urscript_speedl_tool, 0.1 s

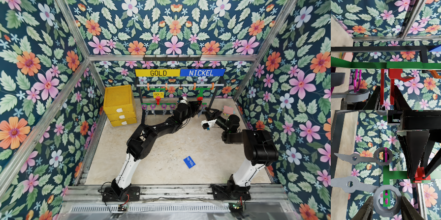R 275 695 565, -65 -2 76, 1 -100 -2, 40. L 225 643 585, 76 -2 65, 0 -100 -3, 16. Camera 886, 0 77 63, 100 0 0

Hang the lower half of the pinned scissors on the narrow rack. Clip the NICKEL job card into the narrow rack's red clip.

speedl(in_tool([-0.018, 0.001, 0.019, 0.00, 0.00, 0.00]), a=5) # right
rq_move(174) # right
speedl(in_tool([0.000, 0.000, 0.000, 0.00, 0.00, 0.00]), a=5) # left
rq_move(250) # left
